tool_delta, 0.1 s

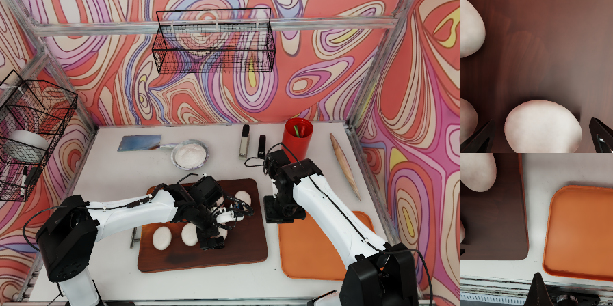R 113 713 331, -6 100 4, 100 6 4, 0. L -68 802 340, 33 94 6, 19 0 -98, 98. Camera 854, -3 78 63, 100 4 0

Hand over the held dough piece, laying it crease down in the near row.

L497502486499499501501
